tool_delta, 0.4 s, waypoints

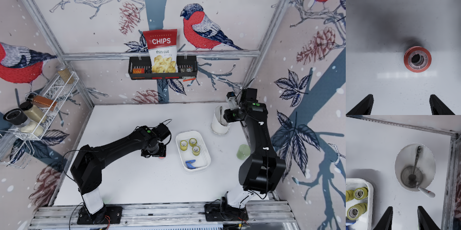R 294 647 532, -13 83 55, 98 0 22, 32. L -104 785 382, 0 99 17, 100 1 -4, 74. Camera 886, -1 77 64, 100 1 0

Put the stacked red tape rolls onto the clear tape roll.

done
